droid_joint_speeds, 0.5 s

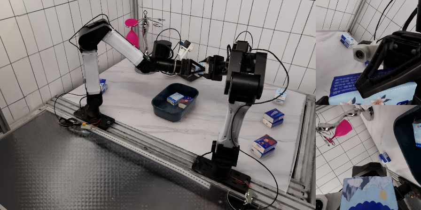R joints 15 85 58 -11 -58 83, 320 -69 221, 18 92 -34, -49 -21 -85, 42. L joints -44 93 47 37 15 -28, 315 -63 216, 50 -86 -14, -71 -49 50, 88. Camera -589 -391 718, 69 41 -59, 52 -86 1

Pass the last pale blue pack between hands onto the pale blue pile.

[-0.04, 0.04, 0.06, -0.12, 0.03, -0.12, 0.65, 0.11, -0.66, -0.24, -0.66, 0.09, 0.25, 0.00]
